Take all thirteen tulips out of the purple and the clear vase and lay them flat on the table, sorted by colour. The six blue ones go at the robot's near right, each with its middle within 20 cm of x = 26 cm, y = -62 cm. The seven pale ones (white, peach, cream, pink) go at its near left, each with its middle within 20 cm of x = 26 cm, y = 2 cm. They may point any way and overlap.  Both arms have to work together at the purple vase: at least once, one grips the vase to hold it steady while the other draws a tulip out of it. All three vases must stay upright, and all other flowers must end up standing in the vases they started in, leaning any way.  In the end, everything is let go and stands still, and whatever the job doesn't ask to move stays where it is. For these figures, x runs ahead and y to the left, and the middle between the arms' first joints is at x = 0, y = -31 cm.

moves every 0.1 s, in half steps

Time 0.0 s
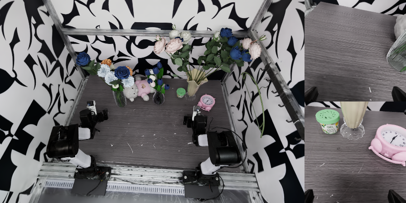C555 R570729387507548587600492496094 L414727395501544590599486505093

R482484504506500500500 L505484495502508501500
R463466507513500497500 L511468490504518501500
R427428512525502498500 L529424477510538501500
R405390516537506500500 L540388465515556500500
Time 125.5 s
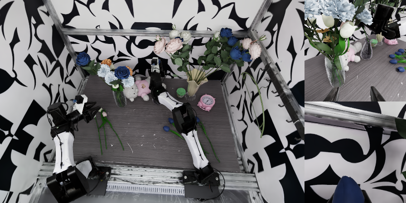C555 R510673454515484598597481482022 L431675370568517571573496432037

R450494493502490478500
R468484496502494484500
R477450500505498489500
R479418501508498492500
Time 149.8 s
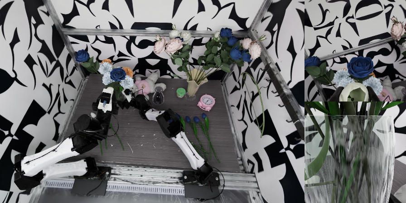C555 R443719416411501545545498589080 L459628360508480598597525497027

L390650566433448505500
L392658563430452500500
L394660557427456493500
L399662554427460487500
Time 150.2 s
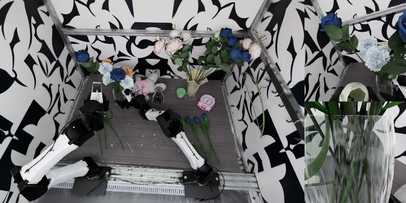C555 R443719416411501545545498589080 L435647372474513596594528522027

L406662550424464482500
L408656542423466478500
L417644534424470474500
L421634527427472470500
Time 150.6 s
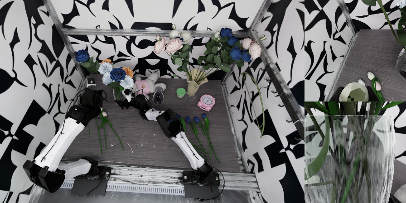C555 R443719416411501545545498589080 L418668381457549576590531531027

L425636524426474468500
L426640522424474466500
L428642520424476459500
L431642517425478453500
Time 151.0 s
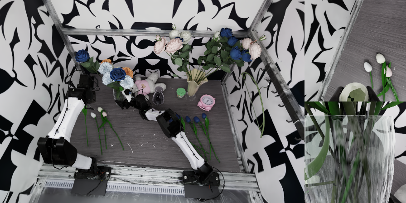C555 R443719416411501545545498589080 L403688388456578544589530535027

L433640518429480448500
L438638517430482442500
L443636518436484438500
L448634515439486432500
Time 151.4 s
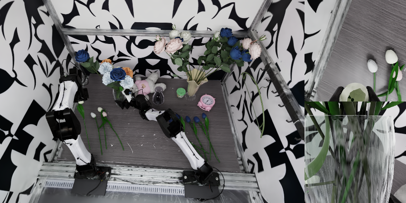C555 R443719416411501545545498589080 L388707396476596513590518539027

L469634500452490440500
L489634487461492451500
L512630472472498466500
L520626478483500477500
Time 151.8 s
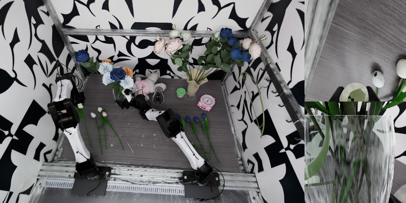C555 R443719416411501545545498589080 L383726397495600497591506542027

L518618480489500487500
L510610486492498490500
L504588493495498495500
L503570497495498495500
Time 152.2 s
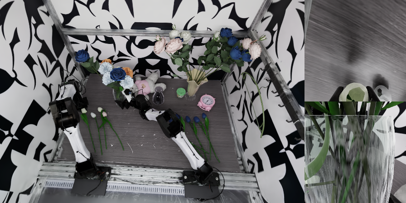C555 R443719416411501545545498589080 L384737396497600495591504541026

L502552492495498495514
L506542487493498494512
L508536479489498493506
L509534475487498493500
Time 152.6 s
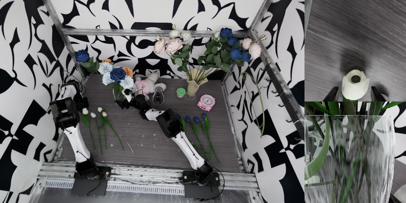C555 R443719416411501545545498589080 L384739398497600498591504541038

L509534475487498493500
L509534475487498493500
L509532475487498493500
L507522481491498496500
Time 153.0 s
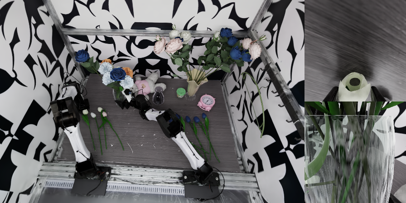C555 R443719416411501545545498589080 L385743396499600494591503541038

L503508488
L502498494
L501496498
L501496498
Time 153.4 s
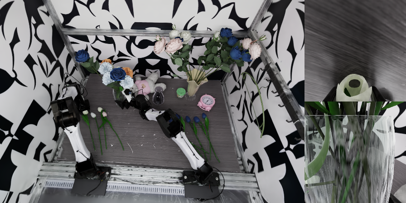C555 R443719416411501545545498589080 L385744395500600493591503541038

L501496498
L499496498
hold
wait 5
L499482502
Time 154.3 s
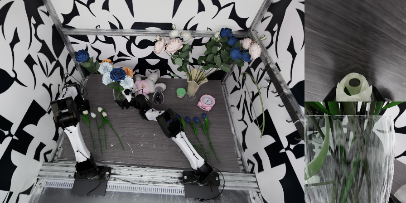C555 R443719416411501545545498589080 L385744395500600492591503541038

L499466502
L501434511509498498500
L502404525517496498500
L512394549540490490500
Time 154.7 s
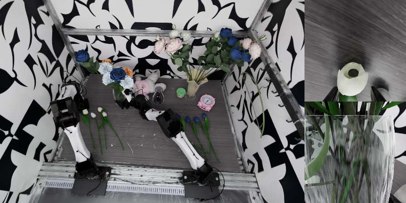C555 R443719416411501545545498589080 L386738396502600493591501542038

L521390568560484485500
L529400578573480476500
L532414589578480471500
L534426598581484466500
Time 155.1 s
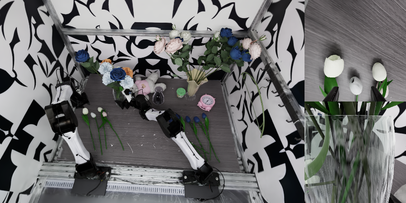C555 R443719416411501545545498589080 L391726402512597522585479548038

L535428604584488464500
L536418607586496463500
L535404611591500462500
L535390609595508463500
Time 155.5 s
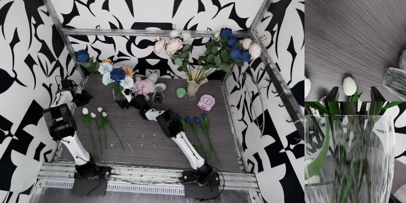C555 R443719416411501545545498589080 L398722413528581551575448541038

L539380603598516464500
L541372594599524468495
L544364584600530475495
L545358572602536483494
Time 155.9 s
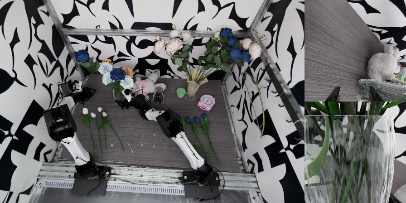C555 R443719416411501545545498589080 L404712423544551574564425513033

L546360560602540490494
L550372544598544497494
L552388530594546504494
L558398515592548512494
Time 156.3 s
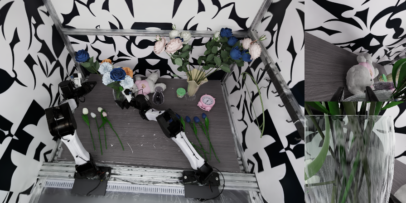C555 R443719416411501545545498589080 L409698430559517579559424472024

L567398503594548519494
L574396493595546525494
L576392485598542530494
L565402480585534529494
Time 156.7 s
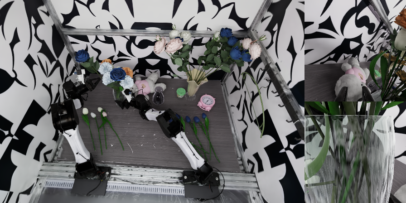C555 R443719416411501545545498589080 L417690432572496569554440440016

L554418477574526526500
L532446480551516518500
L519466484534508513500
L511482490523504508500
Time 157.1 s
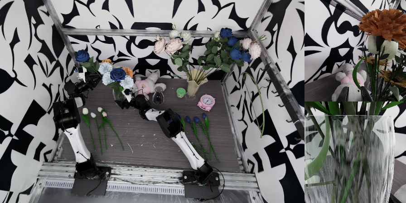C555 R443719416411501545545498589080 L423681429580487559551462422013

L509486496517502507500
L507488498515502506500
L507490498514502504500
L506492500514502504500
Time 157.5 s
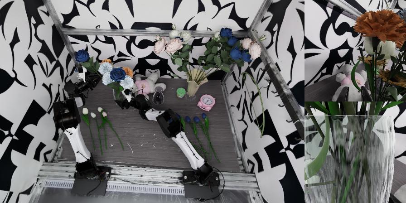C555 R443719416411501545545498589080 L423680428581486557551467420013

L506494500510502503500
L504498501
hold
hold
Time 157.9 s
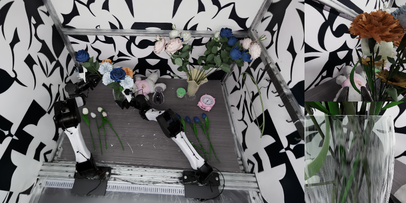C555 R443719416411501545545498589080 L424679428581484556550471419013

hold
L498504501
hold
hold
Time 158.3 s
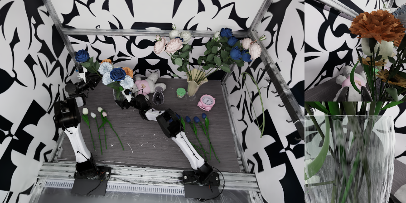C555 R443719416411501545545498589080 L424679428581484556550470419013

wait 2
L501494504
L504486507
L512474516
L520464520
L531462525
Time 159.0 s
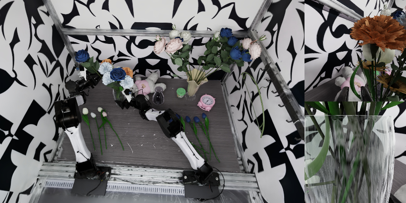C555 R443719416411501545545498589080 L425678430582485555549469419013

L534460528
L537462531
L537464531502492501500
L528468526502492501500
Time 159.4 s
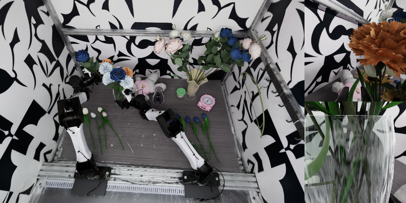C555 R443719416411501545545498589080 L432675435583486554548468418013

L520472520502492501500
L508470508506492500500
L500470500506492500500
L501468488508494500511
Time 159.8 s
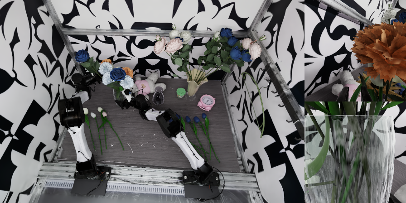C555 R443719416411501545545498589080 L435675437582486556549466420015

L506466479508496502511
L512466472508496502518
L517460467508496502512
L520454470510496503518
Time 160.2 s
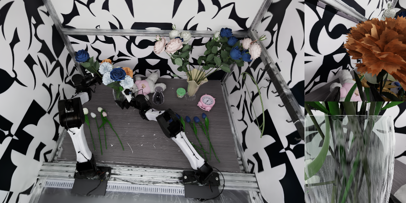C555 R443719416411501545545498589080 L436675435582487556549466420038

L521456475510496503512
L523460483508496500514
L525464490506496500508
L531466500506496502500
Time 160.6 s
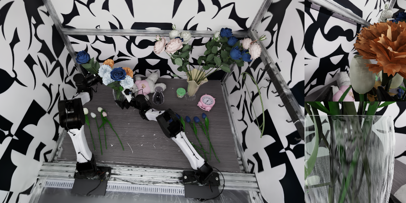C555 R443719416411501545545498589080 L440673434582486556549466420054

L535464507506496502500
L529460508508496502500
L521454508510496501500
L510462503510494501500
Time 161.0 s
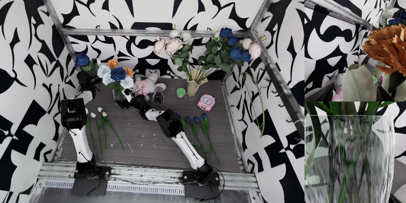C555 R443719416411501545545498589080 L444672436582486555549466420054

L502470499508494502500
L501474496506496502500
L501474496506496502500
L502472494508496502500
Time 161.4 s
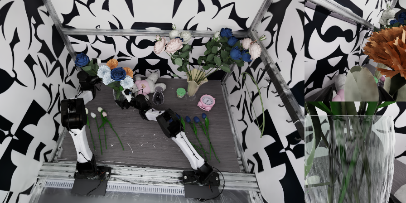C555 R443719416411501545545498589080 L445672436582487556549466420054

L502470494508496502500
L502470492508498502500
L500472492508498500500
L502478492506500500500
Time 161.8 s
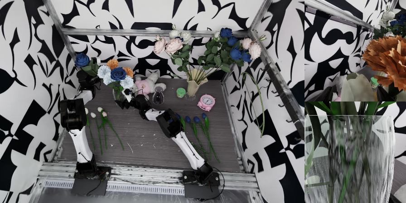C555 R443719416411501545545498589080 L445670436581486557551467420054

L501488496
L501498498
L502500499
hold
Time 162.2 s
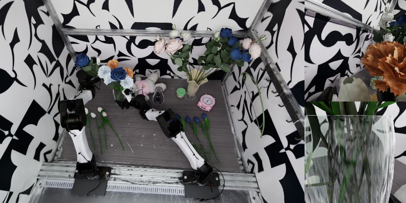C555 R443719416411501545545498589080 L444668436581485557551469420054

hold
hold
hold
hold
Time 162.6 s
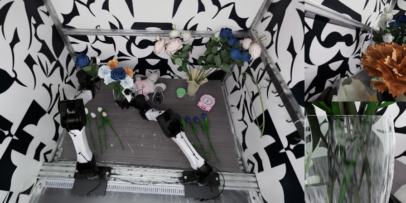C555 R443719416411501545545498589080 L445668436581485557551470420054

L502504501
L500504500498500501495
L500504500498500501495
L500504500498500501494
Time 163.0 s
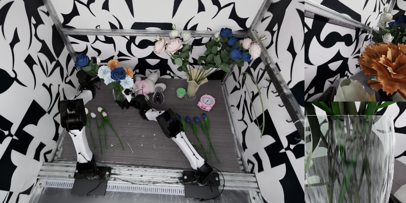C555 R443719416411501545545498589080 L445668436581485557551470419050

L498504501498500499494
L498504501498500499494
L498504501498500499494
L498504501498500499494
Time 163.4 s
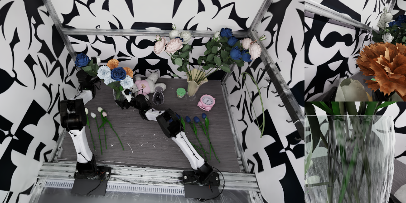C555 R443719416411501545545498589080 L445668436581485557551469419042

L498504501498500499494
L498504501498500499494
L498504501498500499494
L498504501500500500494
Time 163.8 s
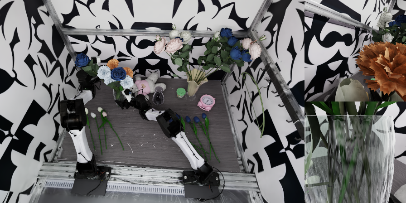C555 R443719416411501545545498589080 L445668436581485557551469419032

L498502501500500500494
L498502501500500500494
L498502501500500500494
L498502501500500500494
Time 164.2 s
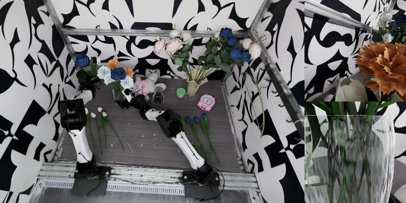C555 R443719416411501545545498589080 L445668436581485556550469419023

L498502501500500500494
L499502502500500500494
L500502500500500500495
L500502500500500500495
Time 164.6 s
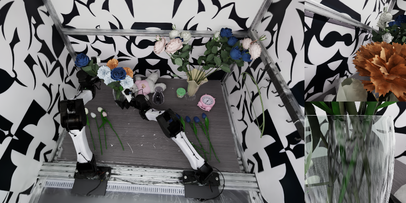C555 R443719416411501545545498589080 L445668436581485556550469419021

L496494501500498500507
L493486502499494498500
L484472506495490495500
L474458512492484492500
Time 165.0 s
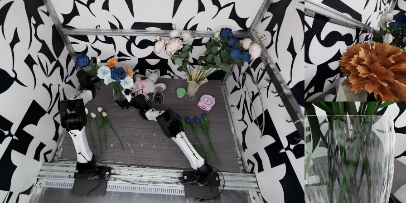C555 R443719416411501545545498589080 L445668436581485557551468420021

L462446519491482487500
L449438528488476484500
L438436531489474480500
L434438530489472480500
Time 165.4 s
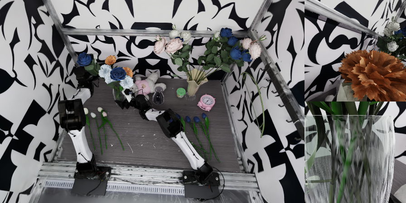C555 R443719416411501545545498589080 L441665439577486562553459425021

L430442529491472481500
L426446528491472481500
L424454528491472479500
L423464527491472479500
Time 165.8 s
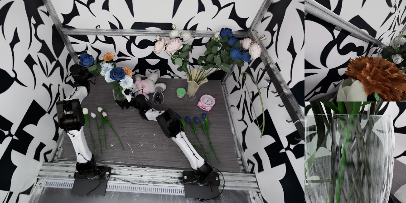C555 R443719416411501545545499589080 L432660444569484570555449434021

L418472528490472477500
L413478531488472476500
L420484531488474476500
L433492528489478480500
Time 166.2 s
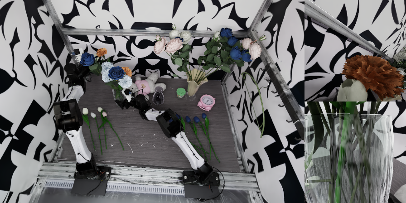C555 R443719416411501545545499589080 L422656446561482577555440442021

L452494527489478489500
L464492526488478497500
L470484527487476503500
L471474523487472509500
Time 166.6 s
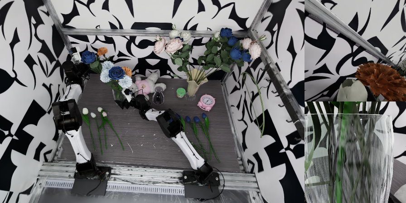C555 R443719416411501545545499589080 L418655450555486583557434451021

L477474517494476509500
L482476506498482508500
L484476498504486509500
L489472495506488508500
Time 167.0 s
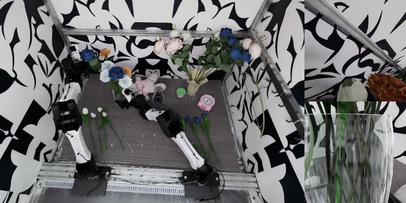C555 R443719416411501545545499589080 L416656452550492586560432458021

L491470494508490508500
L493468494510492509500
L493470494510494509500
L495474495511496507500
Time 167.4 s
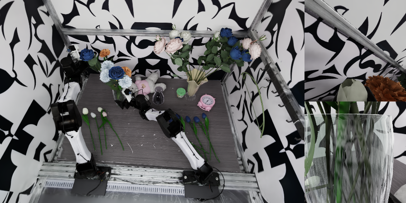C555 R443719416411501545545499589080 L415654452548492587563434459020

L497482497507496504500
L498490499
hold
hold
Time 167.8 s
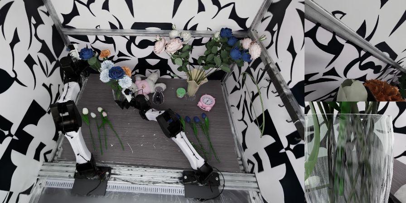C555 R443719416411501545545499589080 L415652451547491588564435459020

hold
hold
L495486505497494503500
L489472511494486509500
L478446521486480513500
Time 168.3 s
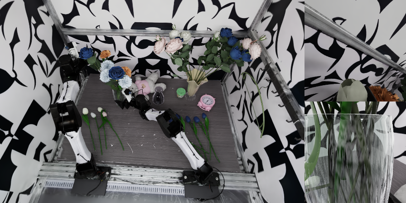C555 R443719416411501545545499589080 L413648452543491590568438461021

L470434527480476513500
L458450526477482508500
L446500531469490500500
L424578538459498491500
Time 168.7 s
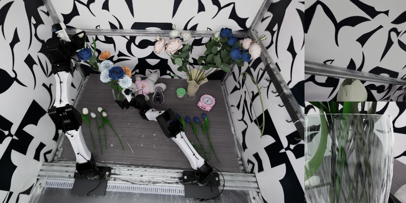C555 R443719416411501545545499589080 L410619450535484592578451462020

L401622540452502485500
L405640531451504489500
L426626516457504497500
L476642504451502512500
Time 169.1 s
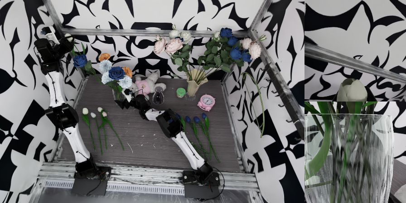C555 R443719416411501545545498589080 L390629453526498596582448476020

L511666497444496523500
L527704484430492521500
L528718466422486515500
L518704447422482506500
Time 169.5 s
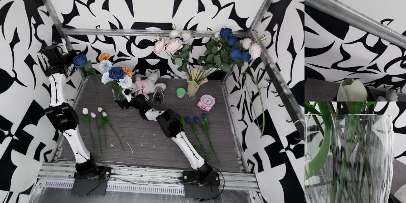C555 R443719416411501545545498589080 L391653452520525595588454494020

L509694436423478502500
L503696424423476500500
L508700415422474498500
L512700406421474500500
